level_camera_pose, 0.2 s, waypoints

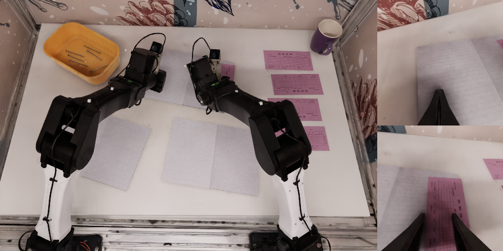R 119 833 521, 22 72 66, 97 -14 -17, 46. L -77 836 552, 27 69 67, 93 0 -38, 0. Camera 854, 3 92 40, 100 -3 0
R530708380522572566597486483046 L481709388527569567593500462000

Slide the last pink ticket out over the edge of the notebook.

R532702380525571566597484481046 L481711387526571565593500462000
